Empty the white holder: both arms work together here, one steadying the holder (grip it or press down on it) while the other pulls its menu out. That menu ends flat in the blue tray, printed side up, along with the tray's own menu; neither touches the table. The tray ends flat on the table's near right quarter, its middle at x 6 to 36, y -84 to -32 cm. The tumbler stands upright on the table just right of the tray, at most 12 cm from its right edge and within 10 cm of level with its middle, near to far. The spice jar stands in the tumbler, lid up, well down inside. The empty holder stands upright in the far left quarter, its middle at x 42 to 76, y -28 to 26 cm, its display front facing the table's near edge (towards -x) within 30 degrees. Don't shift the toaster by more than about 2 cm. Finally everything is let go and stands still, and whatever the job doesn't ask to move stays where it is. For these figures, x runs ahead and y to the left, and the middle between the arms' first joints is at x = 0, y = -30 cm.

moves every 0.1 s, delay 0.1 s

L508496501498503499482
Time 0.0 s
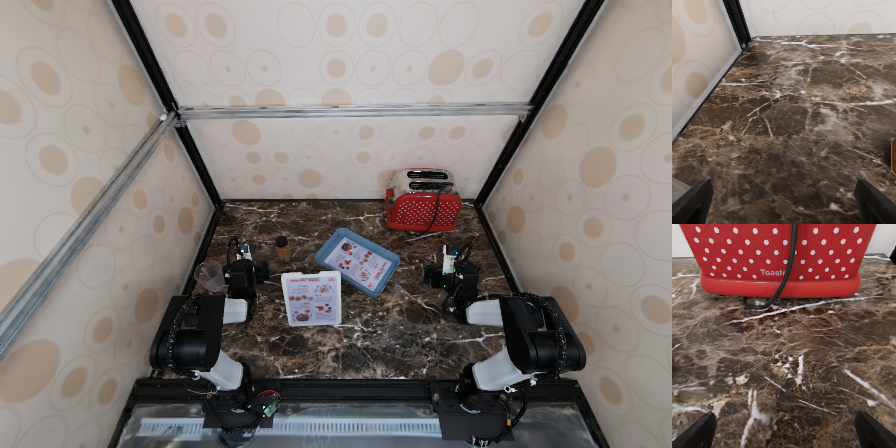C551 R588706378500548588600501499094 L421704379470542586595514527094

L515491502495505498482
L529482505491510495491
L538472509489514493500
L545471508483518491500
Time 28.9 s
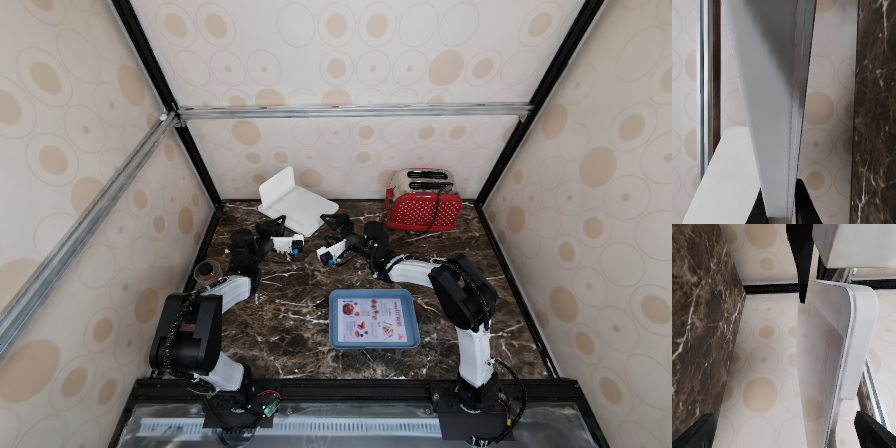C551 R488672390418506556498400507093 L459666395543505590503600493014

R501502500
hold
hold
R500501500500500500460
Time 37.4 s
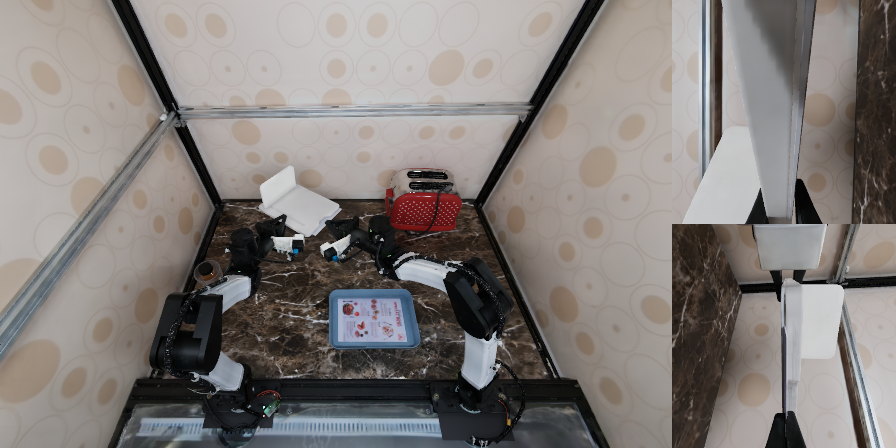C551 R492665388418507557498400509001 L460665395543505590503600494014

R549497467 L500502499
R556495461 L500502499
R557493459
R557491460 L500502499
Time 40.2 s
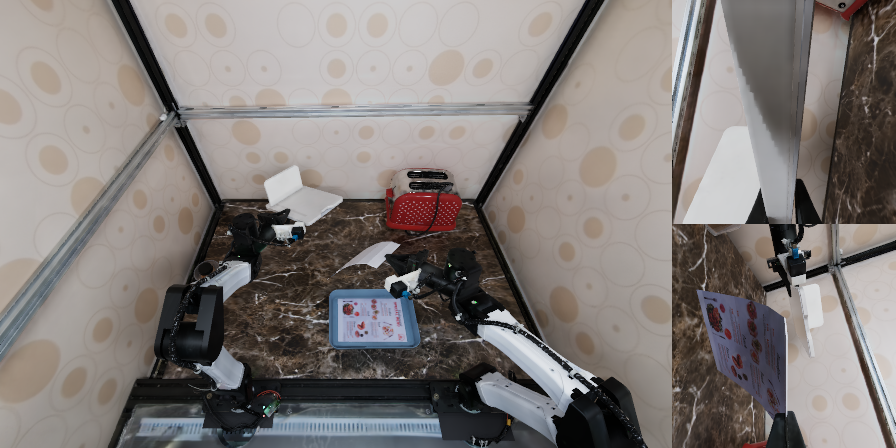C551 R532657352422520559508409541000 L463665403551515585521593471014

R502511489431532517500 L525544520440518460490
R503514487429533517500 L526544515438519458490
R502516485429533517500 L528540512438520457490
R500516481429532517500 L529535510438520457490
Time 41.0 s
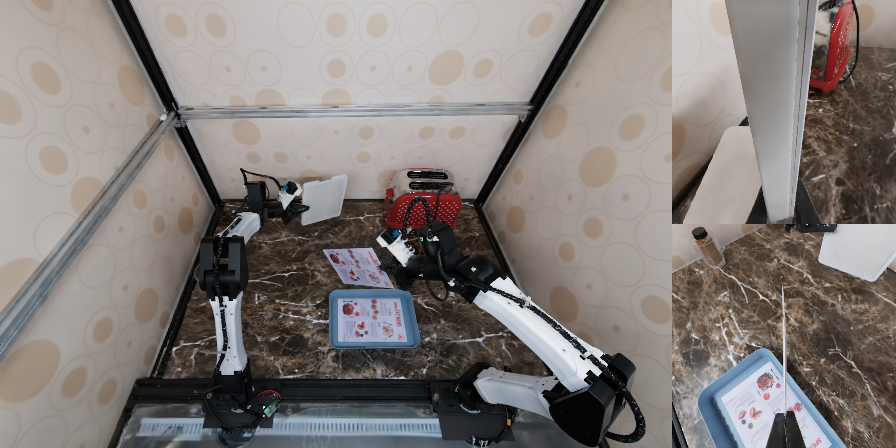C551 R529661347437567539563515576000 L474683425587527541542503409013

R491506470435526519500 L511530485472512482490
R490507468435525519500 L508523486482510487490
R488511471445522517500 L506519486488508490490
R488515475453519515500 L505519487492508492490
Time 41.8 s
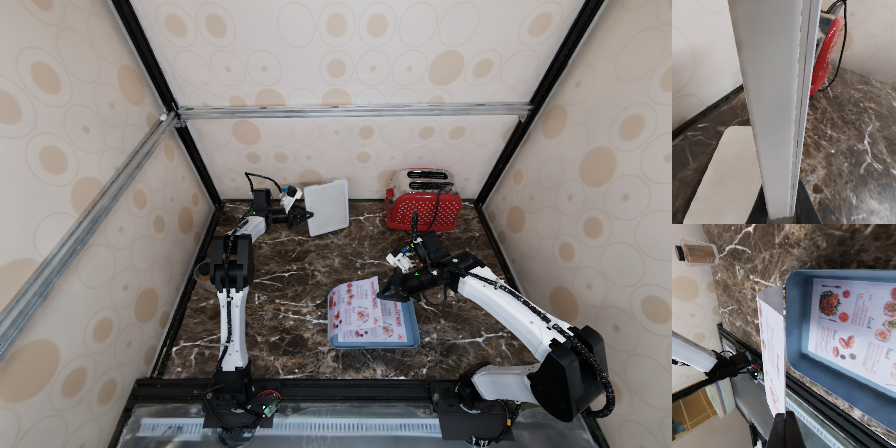C551 R530681334428569497569572497000 L477693426592522532537478410014

R536536505505498505500 L504514485491507494490
R535539503507496505500 L504514485491507494490
R528544501508494502500 L504513486491507494490
R523550500507493499500 L503511488492505495490
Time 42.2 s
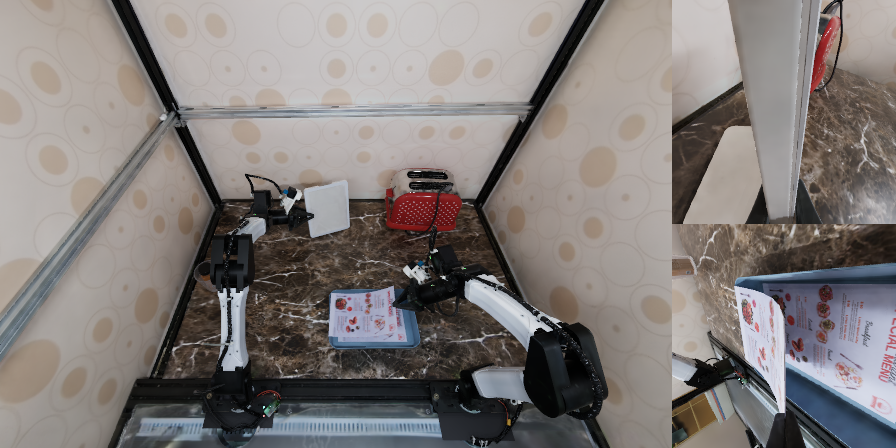C551 R544696335427568499568573491000 L477694425593520529534476409014

R514543501507493497500 L502509491493503497490
R510534504508494496500 L500508495494501499490
R506519506508495497500 L500507497496501500490
R503509506507497497500 L500507498497500500490
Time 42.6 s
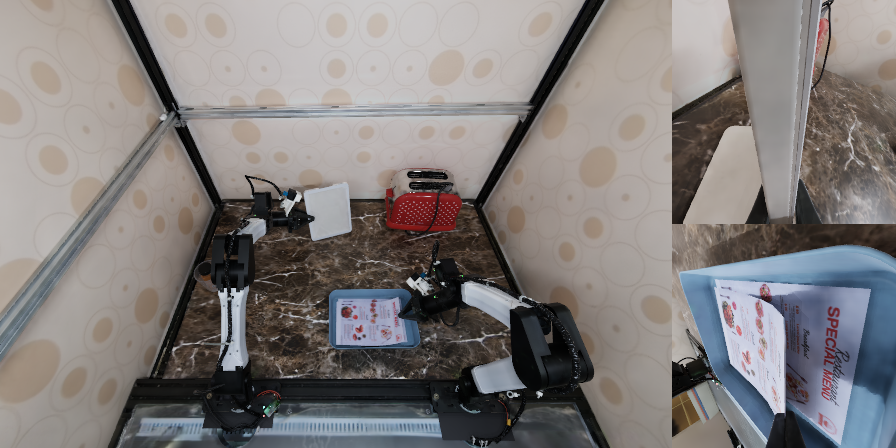C551 R549710334429570496570571494000 L478695423595518525529471409014

R502503505505498498500 L500506500
R501502503504498499500 L500506501
R501501501502498499500 L500506501
L500506501
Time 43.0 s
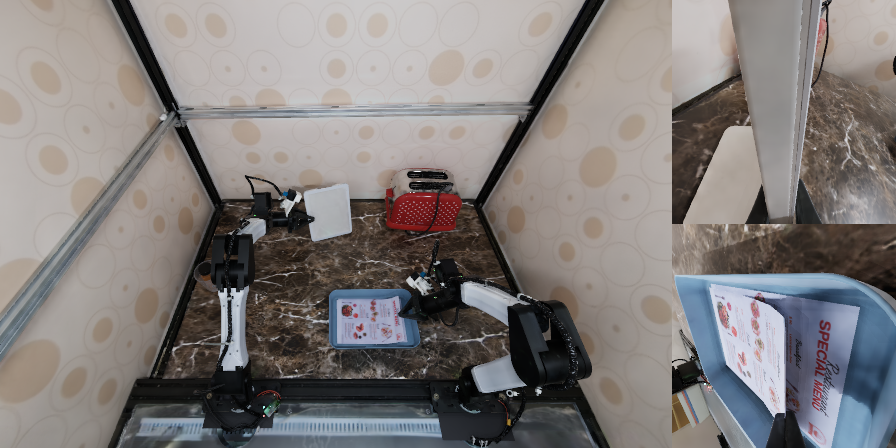C551 R549711335429571498571571498000 L478695422595517524528470409014

L500506501
L500506501
L500506501
L500505501
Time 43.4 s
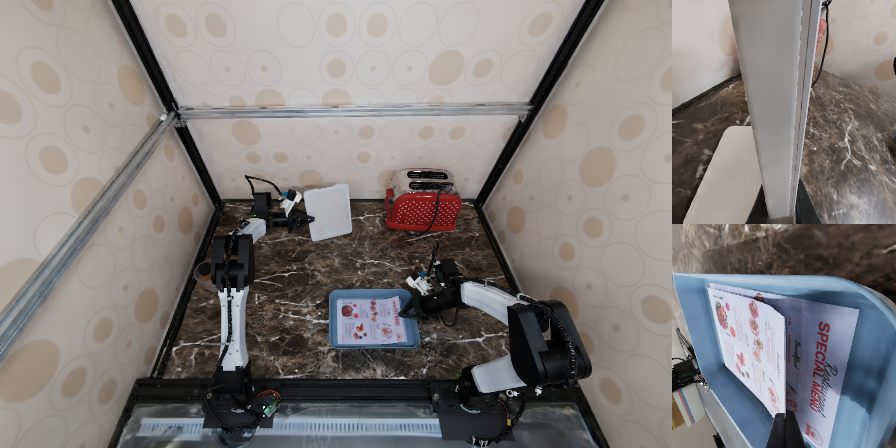C551 R550712335430571498571570500000 L478695422595517524528470409014

L500505501
L499505501
L499505501
L499505501
L500505501
L499505501
L499505501
R499499501500500500514 L499505501498499501540
R500499500500500500509 L500504501498499501540
R500500500500500500506 L500502501499499501540
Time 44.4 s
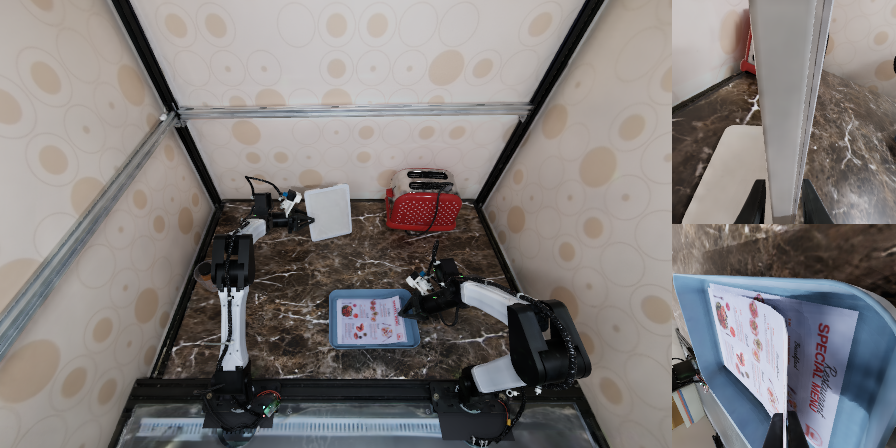C551 R550712336430571498571570500008 L478698422595518524529468410037

L500487501504500500540
L500477502507501500536
L500477501507501500517
L501477501507501500500
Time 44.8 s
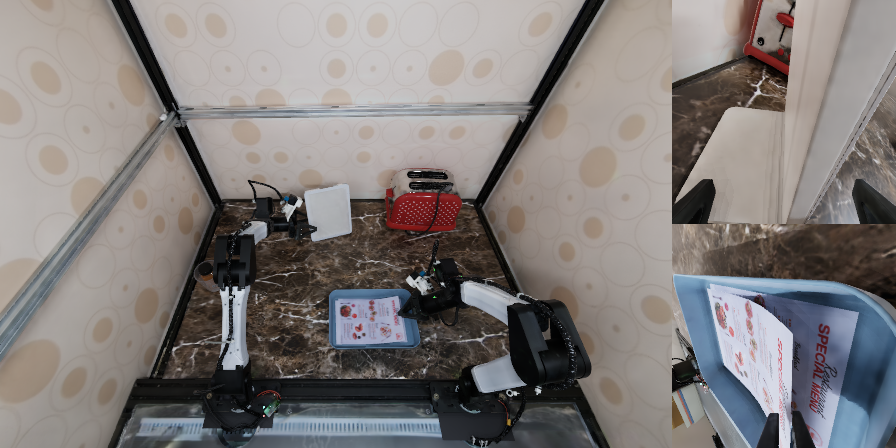C551 R550712336430571498571570500009 L478703422595520524530464412093

L501478501506501500500
L501481501505501499500
L500488501504501499500
R506491499 L486493497
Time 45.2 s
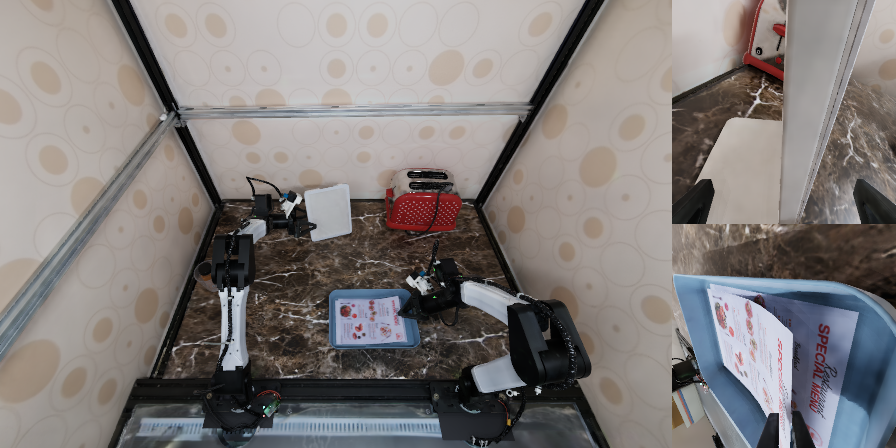C551 R550712336430571498571570500009 L478697422595519525530469410093

R513481500 L472494493
R518464500 L459493482496495503500
R519450499 L450491473492489507500
R524449492503503497500 L454493460484480514500
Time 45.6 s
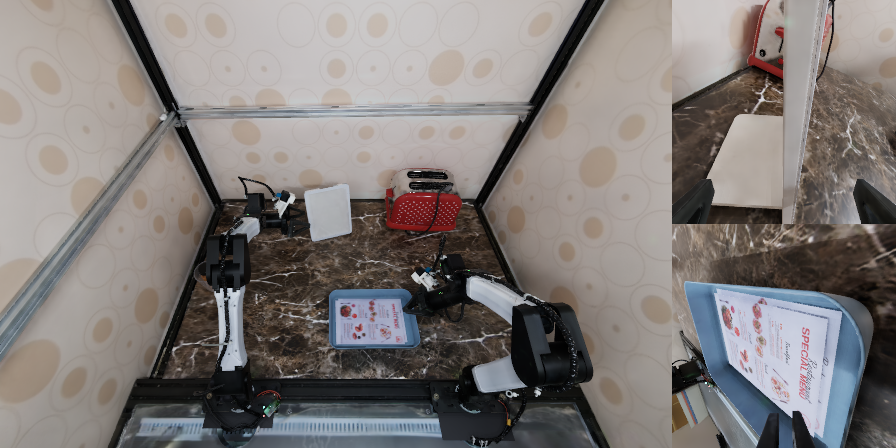C551 R554706338430572500572570499009 L469695420594521528533469411093

R529454485502507493500 L462499454479473520500
R541468476505517485500 L465507452476467523500
R550477475507525479500 L464513453474463524500
R557485475510532474500 L458518454474458523500
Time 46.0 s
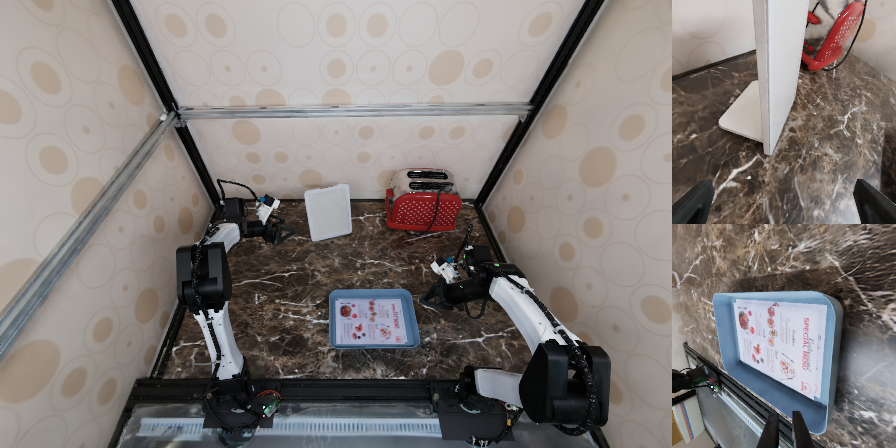C551 R564690336437576515577564498009 L457688405579541545559467426093

R561493475509537472500 L455521453475455521500
R564497477508539472500 L453521451478452519500
R567497480509541472500 L451520450480449518500
R566497482510540473500 L449519450484447517500
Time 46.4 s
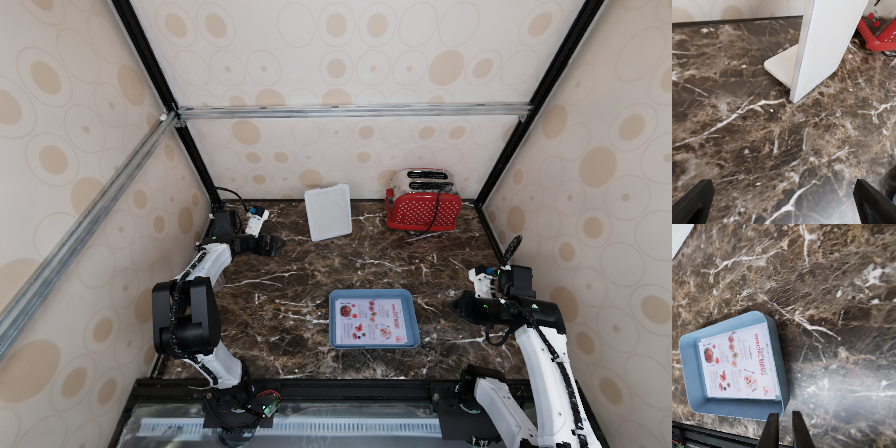C551 R582682329471584546588543478009 L445688389546564562588473462093

R564496483510538474500 L448519450488446516500
R554497487508532479500 L444521452492444516500
R545496491507526483500 L441522455495442516500
R530497497505517489500 L437522461501441516500
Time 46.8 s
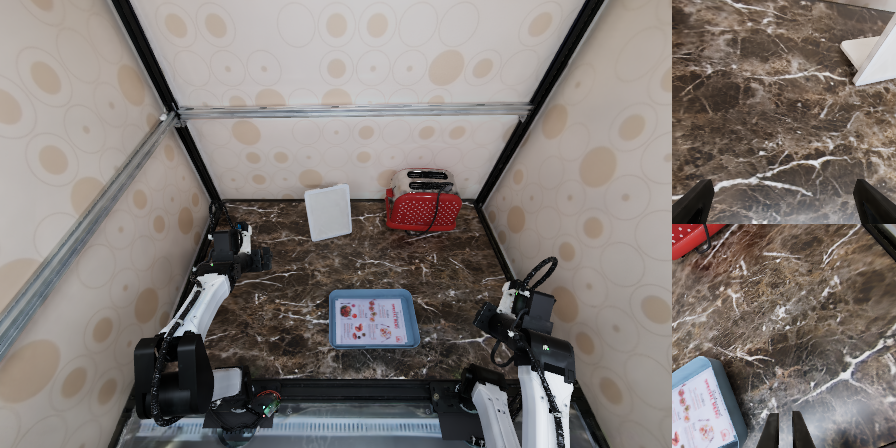C551 R598680322508580559584526453009 L433688373504572570599487508093

R519498502504510494500 L434521464506440516500
R511497505504506496500 L434518469510442517500
R508497505505504497500 L437511474514444517500
R507498506504504498500 L448505481514454515500
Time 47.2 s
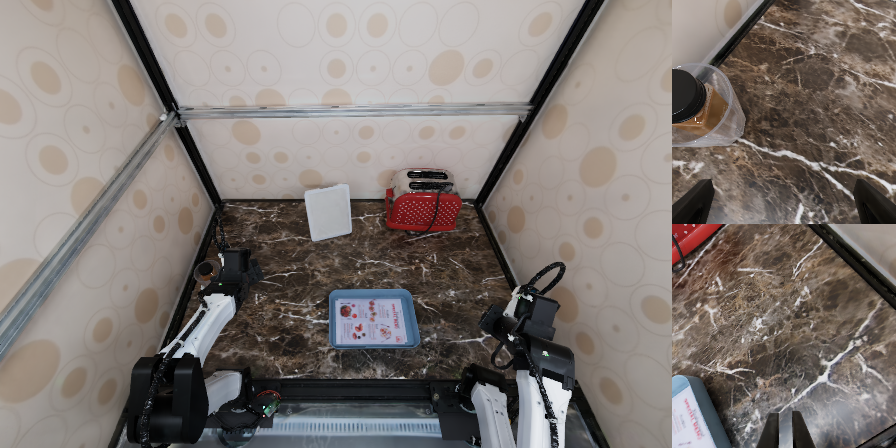C551 R602680320518580558581521445009 L417694361459567562584500555093

R506498506505503498500 L457504484512462513500
R505497505504503499500 L471503488508475510500
R503497504503502499500 L482503491505483507500
R502497502 L489504493502489505500
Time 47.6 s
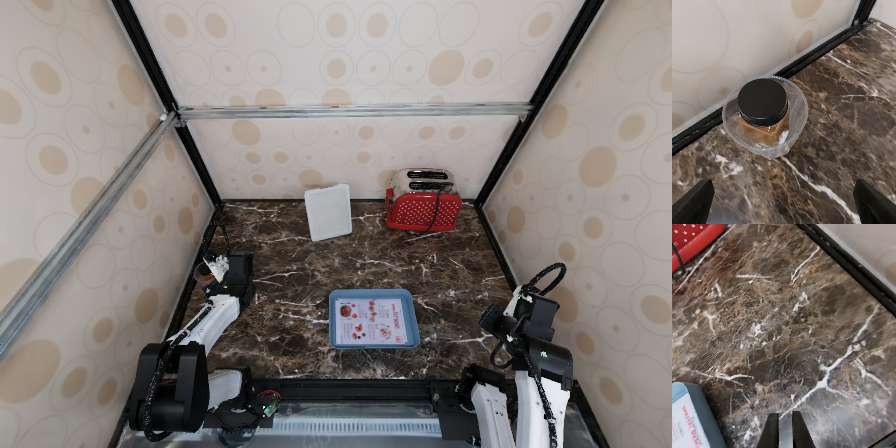C551 R603680321520578560580522444009 L407694358435555552563500578093

L492507493500492504500
L493508493499494503500
L494509494498495503500
L496508494498496502500
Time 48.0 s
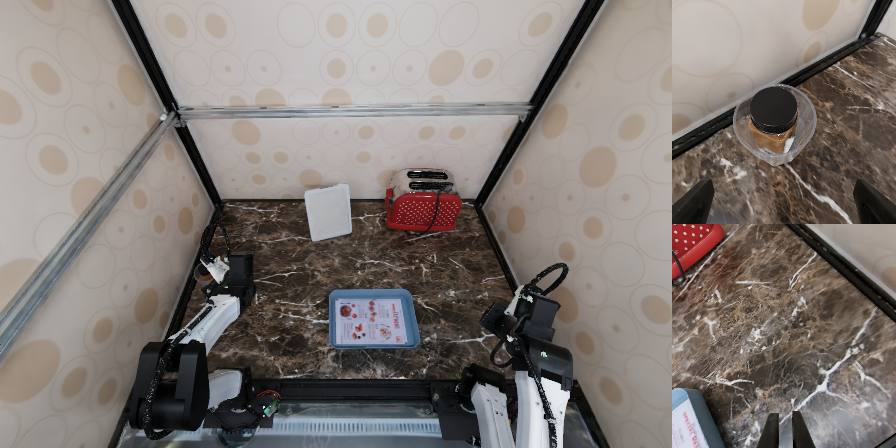C551 R604679322522577560579522443009 L406694357432553551559499581093

L497505496498497502500
L498502498
hold
hold
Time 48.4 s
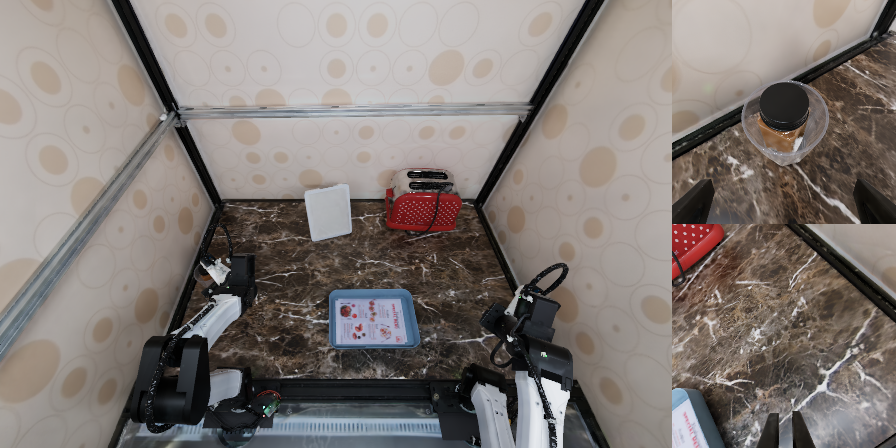C551 R604679322522577560579522443009 L405695356429552547556501583093

hold
hold
L490509507
L480517515
L470525523
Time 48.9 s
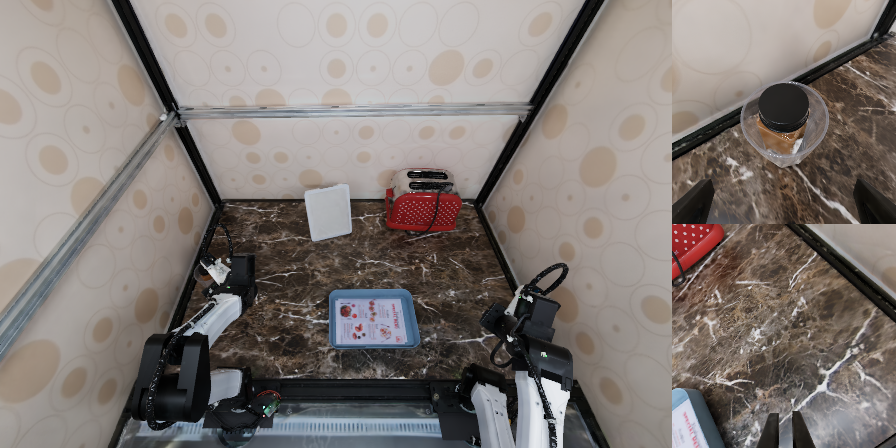C551 R604679322522577560579522443009 L402698357428552546555502584093

L467526529501503499500
L472519532503505499500
L477512532505506499500
L487500527506507500500
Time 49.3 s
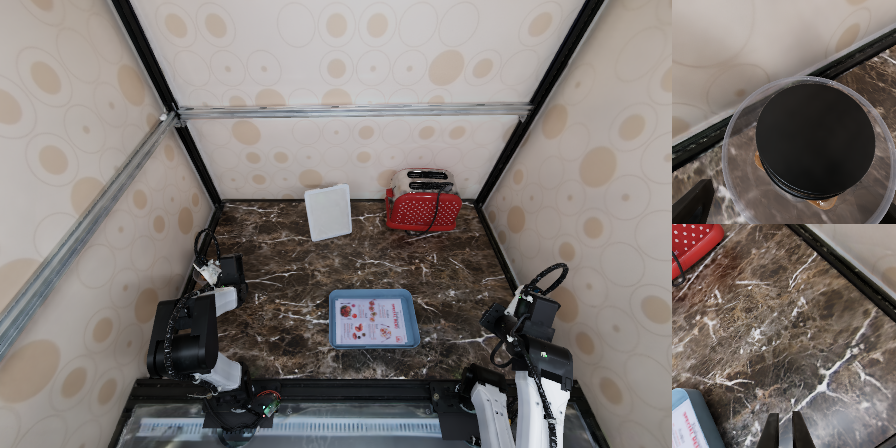C551 R604679322522577560579522443009 L392709361428555541553505585093

L494491522506506501500
L499488517506505501500
L500490514504504500500
L500492512503504500500
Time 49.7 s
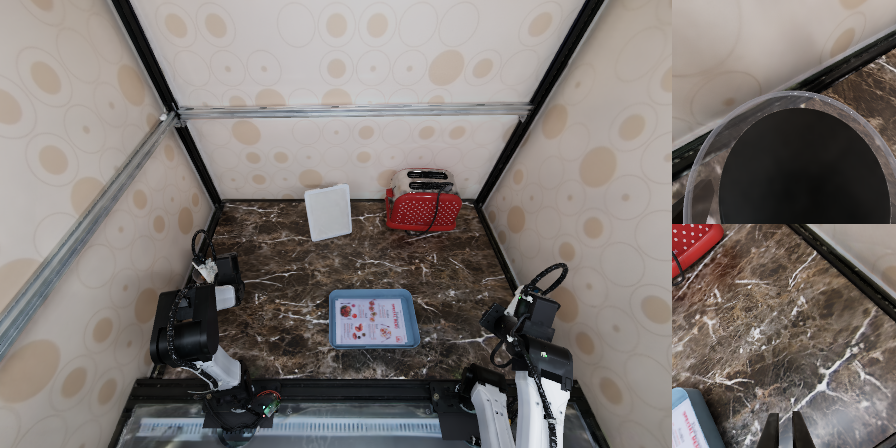C551 R604679322522577560579522443009 L390709364428553545554503584093

L500493510502503500500
L500494508502503500500
L499496505
L499498502
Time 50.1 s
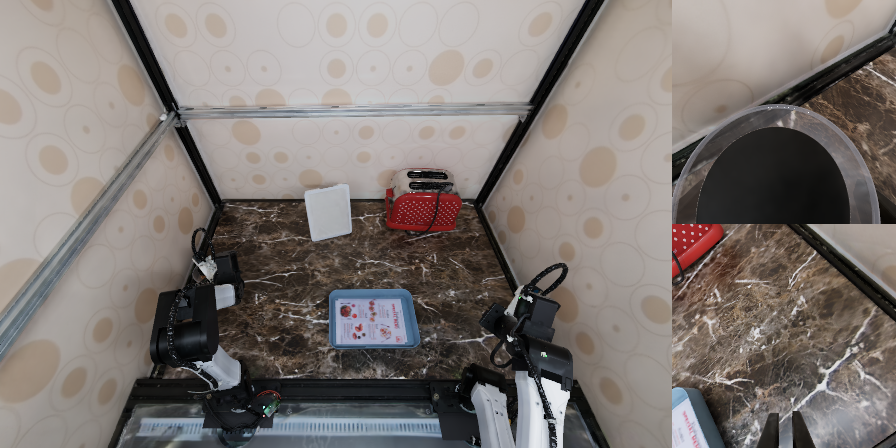C551 R604679322522577560579522443009 L391708367429552548557502582093

hold
hold
hold
hold
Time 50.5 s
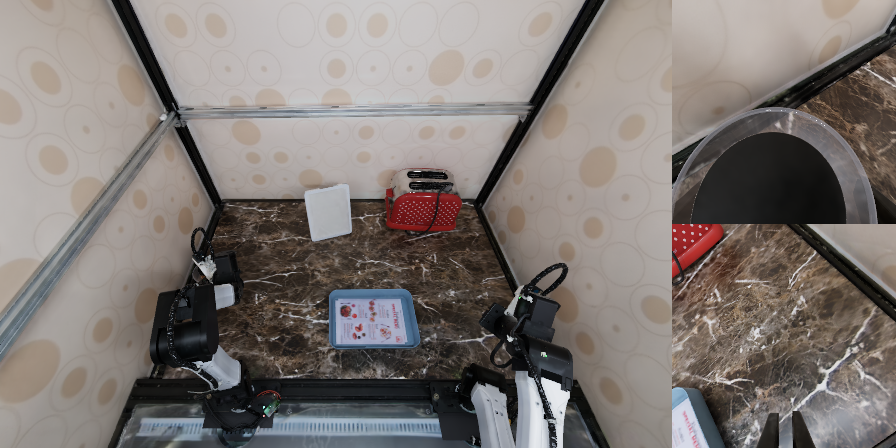C551 R604679322522577560579522443009 L390707367430553548558501582093

L500499500500499500460
L500499500500499500460
L500500500500499500460
L500500500500499500460
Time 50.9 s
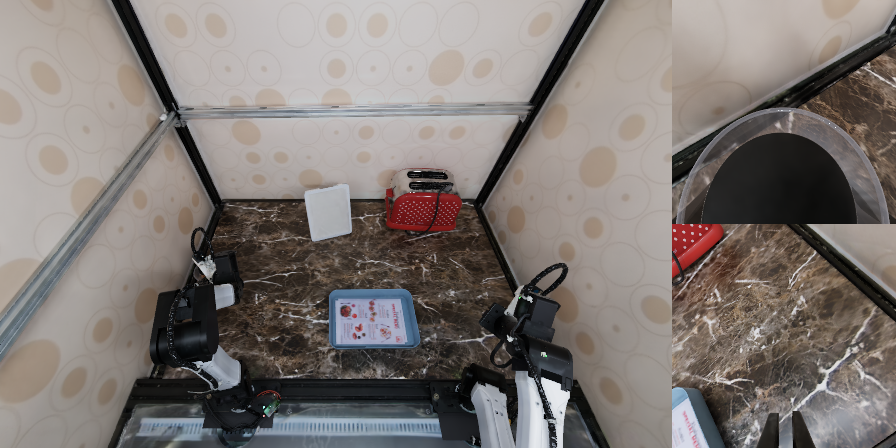C551 R604679322522577560579522443009 L390707367430553548557501582078

L500500500500499500460
L501484499
L503469499500500500490
L513458497501503500490
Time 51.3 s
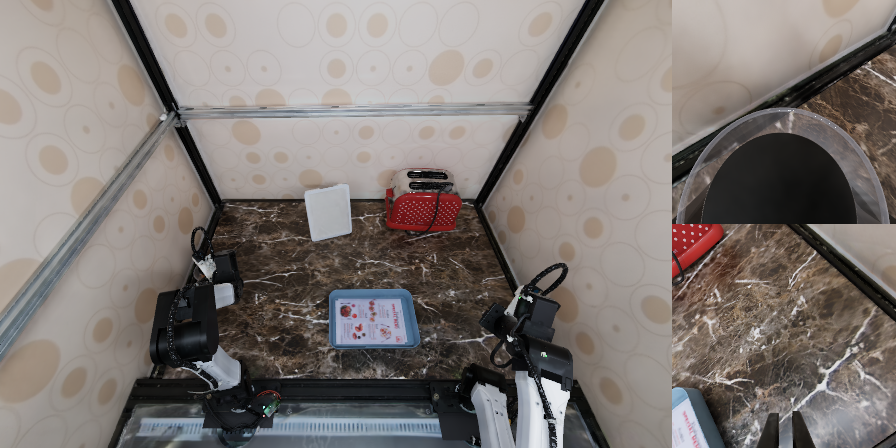C551 R604679322522577560579522443009 L390707367430554547557503582078

L522451498503506500490
L544461496502513500490
L560474492500519499490
L574485488499523499490
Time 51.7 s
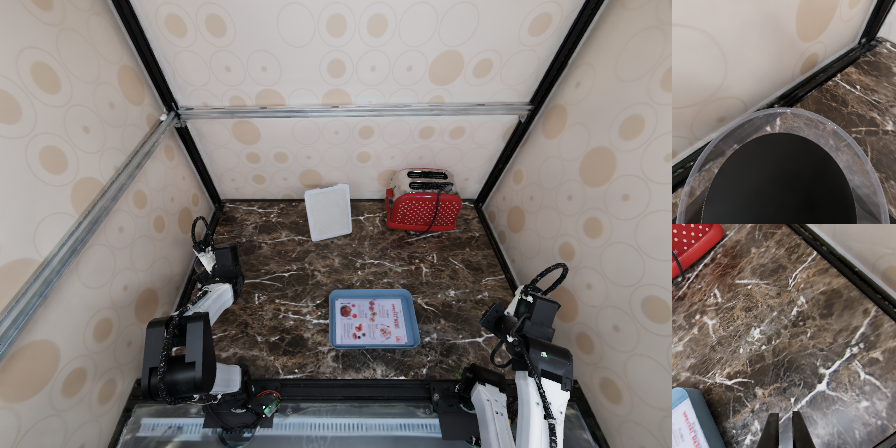C551 R604679322522577560579522443009 L399693367435552555565501576078

L580492484498525499490
L581496482497525499490
L580496482497525499490
L577495482498524500490
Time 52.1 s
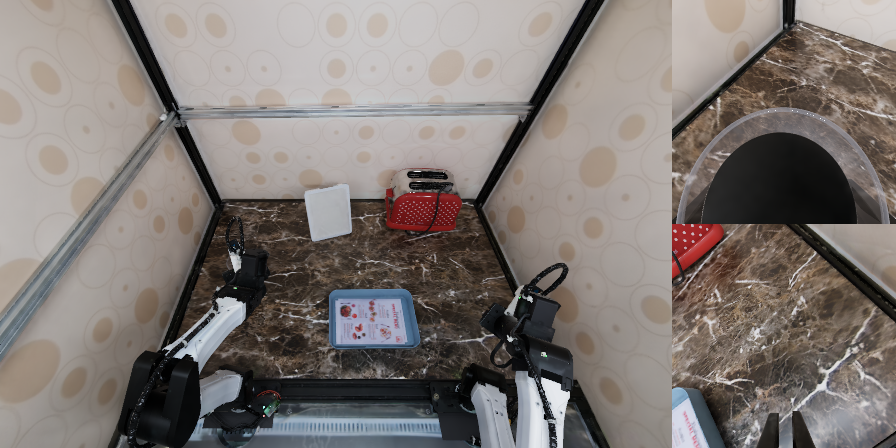C551 R604679322522577560579522443009 L428688364457554572586501551078

L576494482499523500490
L576490484500523500490
L576484488502523499490
L577480491504523499490
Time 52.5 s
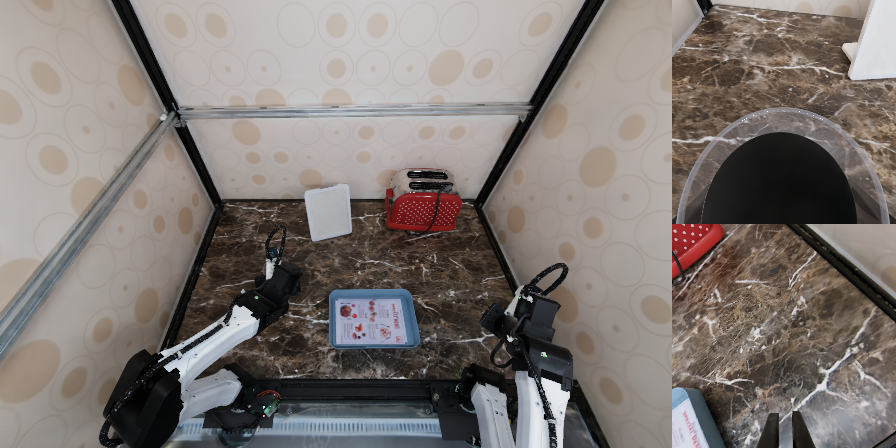C551 R604679322522577560579522443009 L460688358486558580599502516078

L579483492504524499490
L580486491503526499490
L583485492503527498490
L588482493504529496490
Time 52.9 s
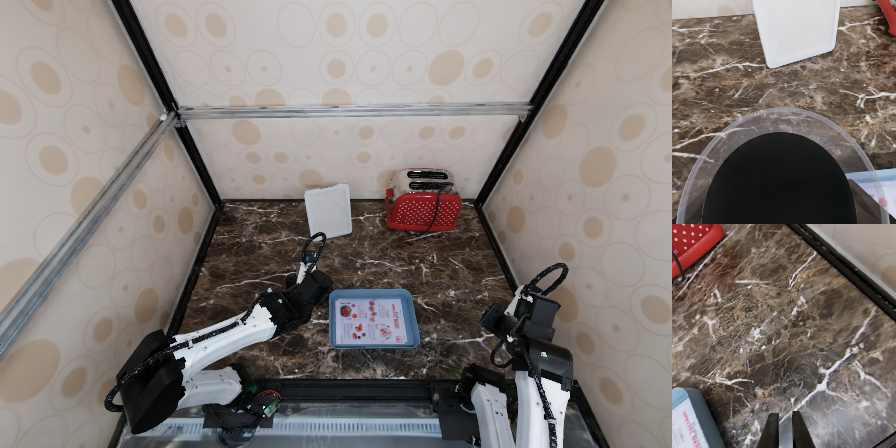C551 R604679322522577560579522443009 L483687354506559581599504491078

L592481493505531495490
L594481492505531494490
L596481490505531494490
L598481489505531494490
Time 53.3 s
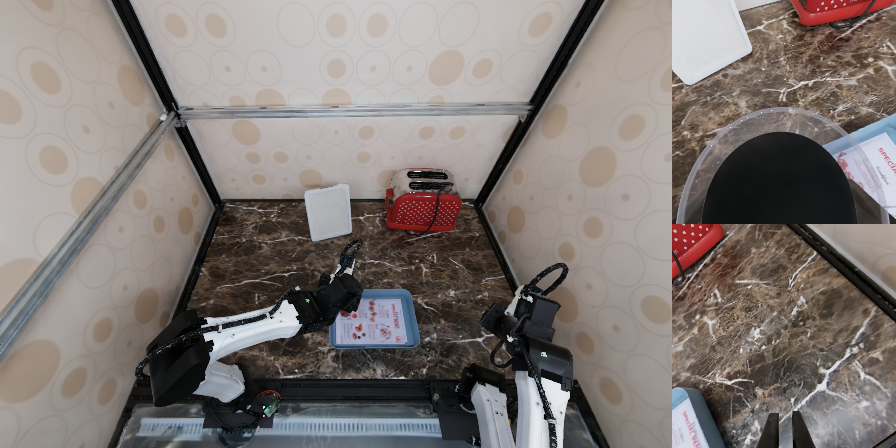C551 R604679322522577560579522443009 L509686350529560574592504461078

L599480488505532493490
L598481488504532492490
L598481486504532492490
L599481484504532492490
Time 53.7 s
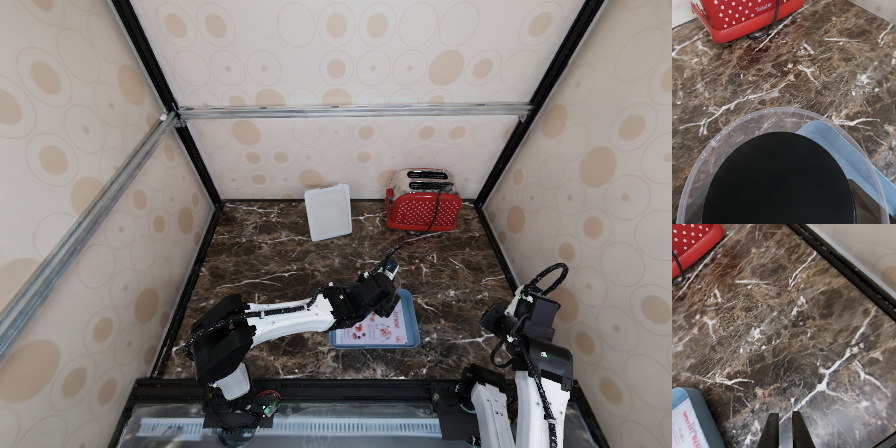C551 R604679322522577560579522443009 L538686346550560562576503435078

L600481482504532492490
L593483481504531492490
L585487481504529492490
L562500483503523494490
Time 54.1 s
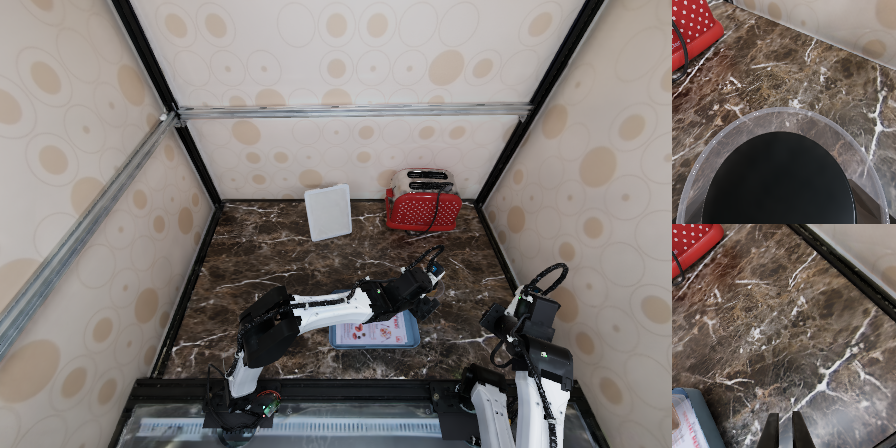C551 R604679322522577560579522443009 L568685343568558545555500416078

L545511486502518496490
L526524489502512496490
L519529493502508495490
L514522495503506493490
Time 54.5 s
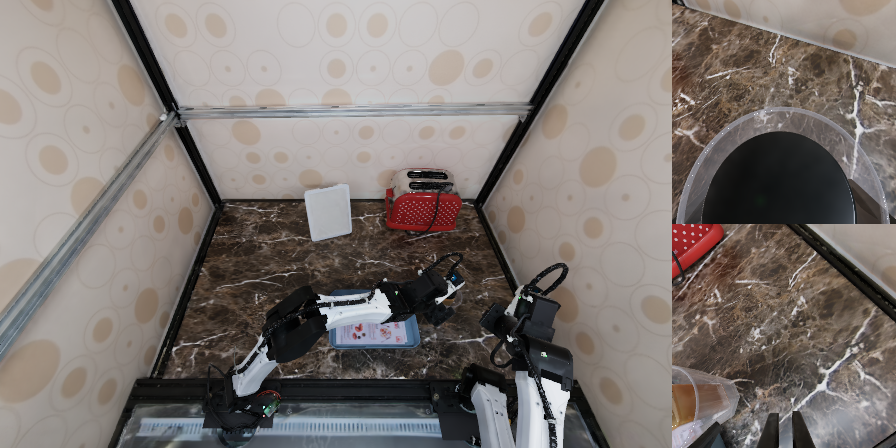C551 R604679322522577560579522443009 L579694340573559534542501409078

L513517496503505492490
L512511497503504492490
L513506497503504491490
L512505497503503491490
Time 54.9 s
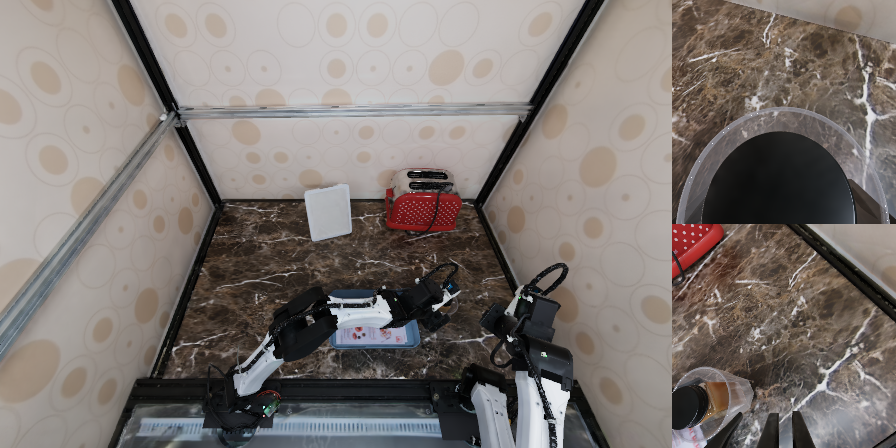C551 R604679322522577560579522443009 L580704339573560533541501409078

L512506497503503492490
L511508497503503493490
L510509497503503493490
L509505496503503493490
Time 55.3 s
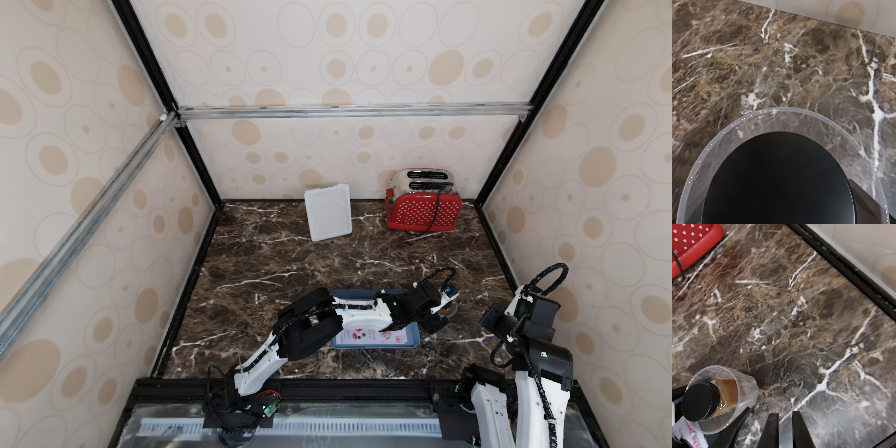C551 R604679322522577560579522443009 L581707340575557534541500409078

L507504496502503495490
L506503495502503497490
L505503495501503497490
L505503495501503497490
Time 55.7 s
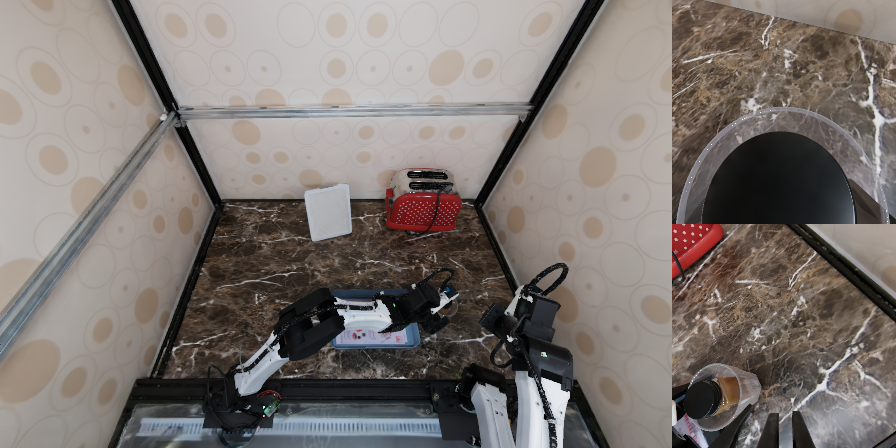C551 R604679322522577560579522443009 L581708340576556534541500409078

L505503495501503497490
L504503495501503498490
L503503495
L501503496
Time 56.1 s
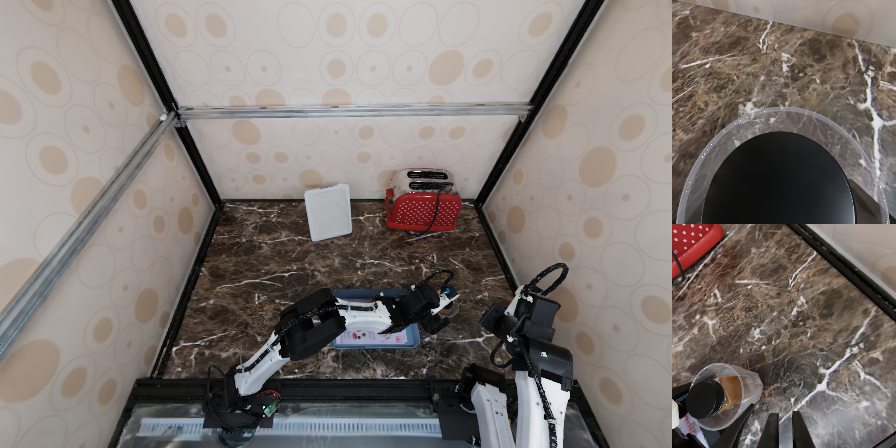C551 R604679322522577560579522443009 L582708340577553534540501408078

L500503497
L499503498
L499503498
L499503498
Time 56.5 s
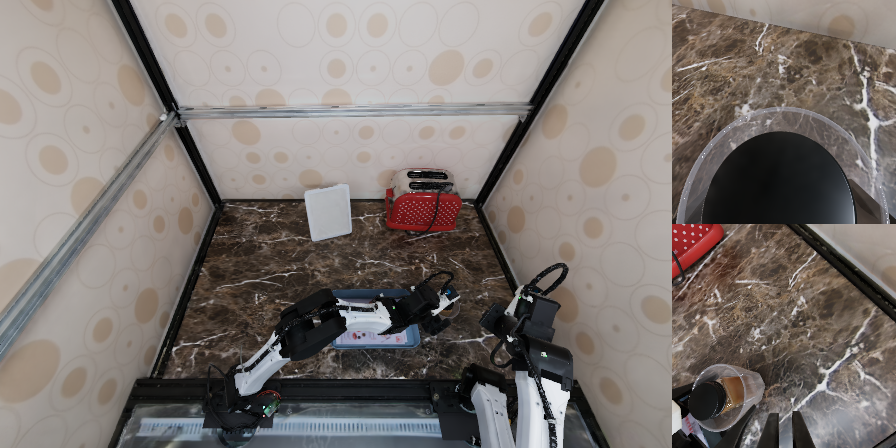C551 R604679322522577560579522443009 L583708339578553533538501408078

L499502499
L499502499
L499502499
L499503499
L499502499
L499502499
L499502499
L499502499499500501517
L499502499499500501517
L499502499499500501516
L498502502
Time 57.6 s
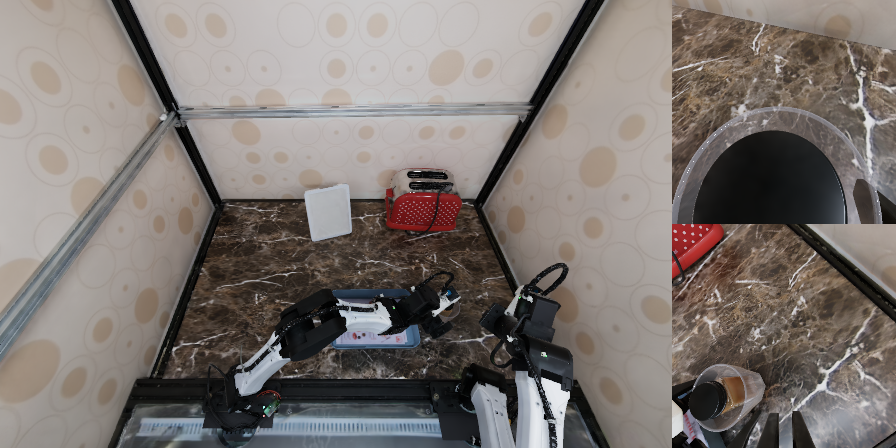C551 R604679322522577560579522443009 L583708338579553532537500407093

L497502504
L498501504
L490489500
L481476497
